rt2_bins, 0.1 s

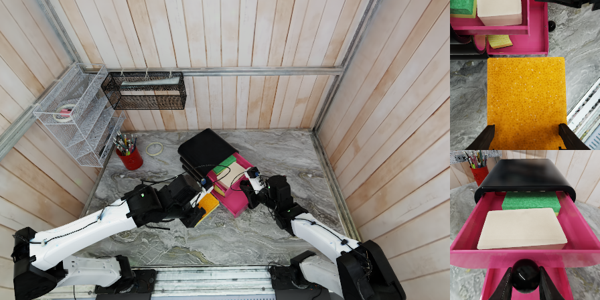R 300 -128 151, 68 60 -41, 66 -75 -2, 30. L 179 43 207, 35 -38 -86, -74 -68 0, 56. Camera -123 -49 880, 64 0 -77, -2 -100 -1

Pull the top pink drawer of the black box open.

0 120 121 128 128 129 128 182 128 128 128 128 128 128 114
